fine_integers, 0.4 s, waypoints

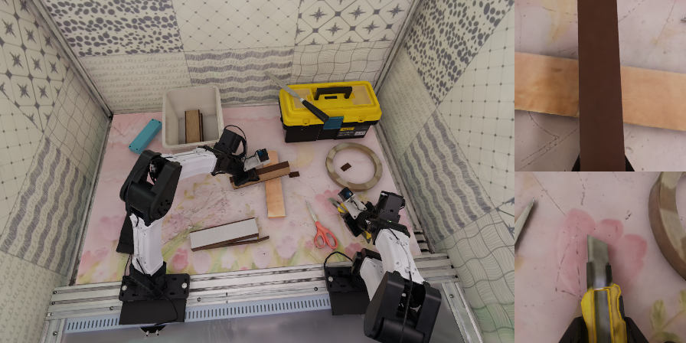R 206 -309 40, 60 23 -77, 55 -81 19, 33. L 355 -5 49, 12 -63 -77, -98 -19 1, 22. Camera -158 9 920, 52 -2 -85, -4 -100 0
20608,-30903,3996,-27736,-9507,-10583,3330,35531,-542,4949,20095,-16495,7267,2196

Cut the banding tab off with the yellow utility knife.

19624,-29232,2943,-25545,-8828,-10661,0,35531,-532,4948,20114,-16481,7251,0
